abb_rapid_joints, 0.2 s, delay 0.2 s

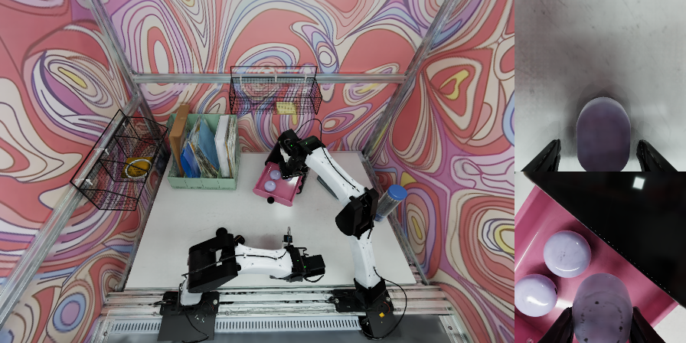R joints 30 127 133 -78 5 16, 433 -69 190, 32 8 -94, 23 -97 0, 41. L joints -81 110 72 -49 -17 -74, 105 -35 27, 29 1 -96, -10 -99 -4, 63. Camera -127 67 881, 64 -1 -77, -1 -100 0
T_ROB_R: MoveAbsJ [30.3,127.1,133.1,-77.9,5.1,15.7], vmax, fine, tool0;
T_ROB_R: g_MoveTo 41.1;
T_ROB_L: MoveAbsJ [-80.6,110.2,71.6,-48.7,-16.9,-74.4], vmax, fine, tool0;
T_ROB_L: g_MoveTo 62.5;

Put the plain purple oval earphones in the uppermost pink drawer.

T_ROB_R: MoveAbsJ [29.4,126.9,125.9,-72.7,3.7,15.3], vmax, fine, tool0;
T_ROB_R: g_MoveTo 24.3;
T_ROB_L: MoveAbsJ [-79.7,111.1,70.6,-44.5,-14.8,-74.3], vmax, fine, tool0;
T_ROB_L: g_MoveTo 24.5;
